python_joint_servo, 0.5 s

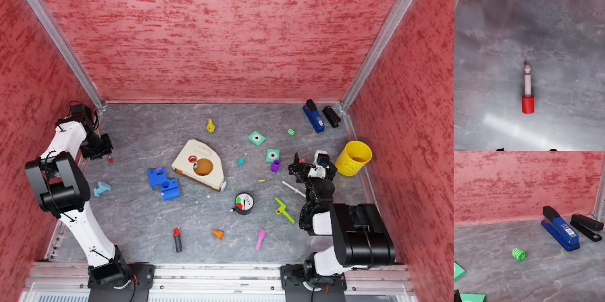R joints 0 90 11 74 5 4, 366 -324 144, 99 -11 -8, -11 -99 -4, 95. L joints 18 120 97 -56 -1 -9, 420 443 73, 15 8 -98, 45 -89 0, 31. Camera -83 -38 924, 52 1 -85, 1 -100 -1
right.servo_j([-0.008, 1.564, 0.198, 1.287, 0.093, 0.077])
right.gripper.move(0.095)
left.servo_j([0.316, 2.096, 1.685, -0.978, -0.018, -0.155])
left.gripper.move(0.031)

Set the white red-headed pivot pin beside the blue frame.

left.servo_j([0.320, 2.131, 1.672, -0.941, -0.018, -0.161])
left.gripper.move(0.029)
